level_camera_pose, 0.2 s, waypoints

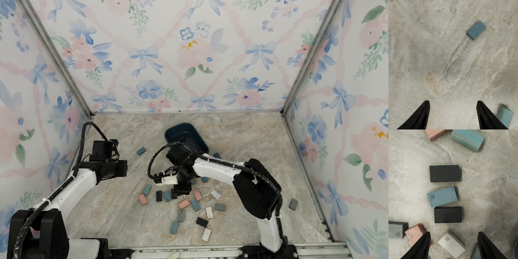R -73 854 371, -33 94 -1, -10 -3 99, 60. L -327 803 437, -1 86 50, 100 0 1, 56. Camera 907, 0 78 63, 100 0 0
R482713343467594499490497599060 L418701359499586550600500501056

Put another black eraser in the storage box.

R482715341466594497490500599060 L418701359499586550600500501057
